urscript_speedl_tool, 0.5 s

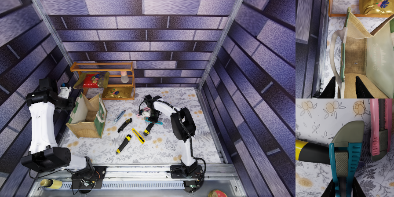R 48 823 464, 2 100 0, 28 0 96, 27. L -461 580 433, -11 87 48, 99 8 9, 32. Camera 880, 0 76 64, 100 0 0

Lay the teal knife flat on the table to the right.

speedl(in_tool([-0.124, 0.019, 0.008, 0.00, -0.01, -0.70]), a=5) # right
rq_move(255) # right
speedl(in_tool([0.000, 0.000, 0.000, 0.00, 0.00, 0.00]), a=5) # left
rq_move(167) # left
